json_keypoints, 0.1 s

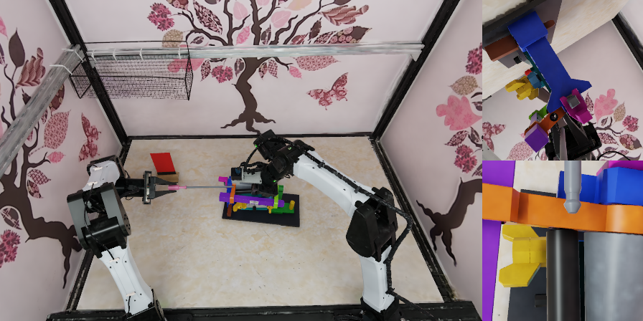R 362 8 155, 13 40 -91, 99 -2 13, 15. L 376 282 157, 20 -92 -34, 85 -1 53, 16. Camera -126 64 894, 64 -1 -77, -3 -100 0
{"right": {"points": [346.1, -40.1, 263.2, 344.4, 8.9, 152.2, 379.2, 8.1, 156.9]}, "left": {"points": [351.9, 392.5, 197.0, 390.9, 281.9, 166.1, 360.8, 282.3, 147.1]}}

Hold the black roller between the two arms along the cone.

{"right": {"points": [341.2, -45.5, 264.2, 350.0, 12.0, 158.8, 369.7, 10.9, 161.8]}, "left": {"points": [351.7, 401.1, 196.1, 384.4, 292.7, 155.0, 367.5, 293.8, 143.8]}}
